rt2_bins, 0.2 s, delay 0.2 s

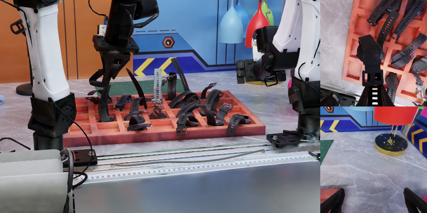R 374 -318 82, 91 -15 -40, -14 -99 4, 96. L 201 146 152, 26 17 -95, 19 -97 -12, 19. Camera -1071 299 471, 93 -21 -30, -22 -98 0

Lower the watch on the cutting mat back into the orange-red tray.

0 128 128 128 128 128 128 0 113 132 114 127 127 148 217
